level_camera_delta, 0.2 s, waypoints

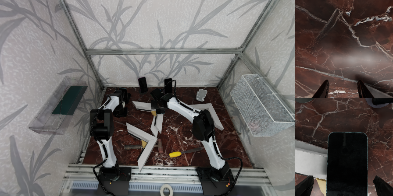R 74 790 543, -3 87 48, 100 2 3, 91. L -220 841 472, 0 100 -1, 100 0 0, 45. Camera 892, -2 79 62, 100 3 0

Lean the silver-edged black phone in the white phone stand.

R502517500497500498500 L500500500500500500499
